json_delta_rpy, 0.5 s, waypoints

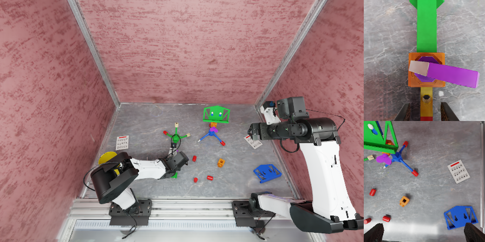R 245 -278 352, 54 4 -84, 8 -100 1, 92. L 251 107 34, 64 -4 -77, -8 -100 -2, 35. Camera -120 75 863, 63 -2 -78, 0 -100 3

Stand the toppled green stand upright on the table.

{"right": {"position": {"x": 0.2, "y": 0.1, "z": 0.4}, "rotation": {"roll": 0.3, "pitch": -0.1, "yaw": 0.4}}, "left": {"position": {"x": 4.0, "y": -2.0, "z": -4.0}, "rotation": {"roll": 0.1, "pitch": 1.0, "yaw": -0.8}}}
